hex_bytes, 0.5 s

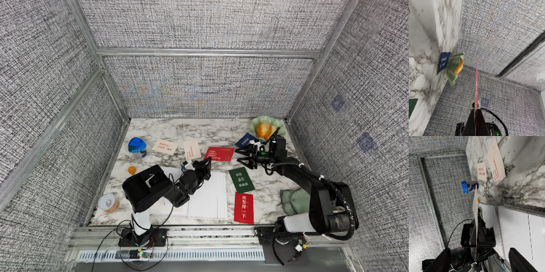R 179 695 459, -90 32 29, 26 94 -21, 63. L 37 731 460, 51 3 86, -27 -94 19, 1. Camera 868, 1 77 64, 100 -2 0

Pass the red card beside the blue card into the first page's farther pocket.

8038028017F87FC8055597F980F7F67F57FB7F9FFF
